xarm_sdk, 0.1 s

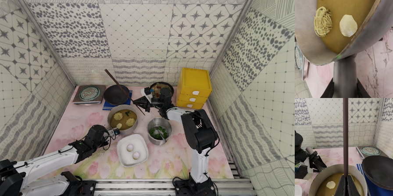R 402 9 210, 3 100 -1, 100 -3 -4, 6. L 281 200 57, 71 -3 -70, -66 -34 -67, 30. Camera -46 -58 800, 63 -1 -78, 0 -100 1
right.set_servo_cartesian([401.7, 9.4, 210.4, -104.1, -87.9, 12.5])
right.set_gripper_position(52)
left.set_servo_cartesian([280.7, 200.2, 57.0, -136.4, -15.2, -76.7])
left.set_gripper_position(276)

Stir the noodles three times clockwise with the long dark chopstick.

right.set_servo_cartesian([402.8, 10.8, 210.0, -109.7, -88.3, 18.0])
right.set_gripper_position(0)
left.set_servo_cartesian([278.7, 201.9, 54.9, -136.9, -13.9, -76.2])
left.set_gripper_position(0)
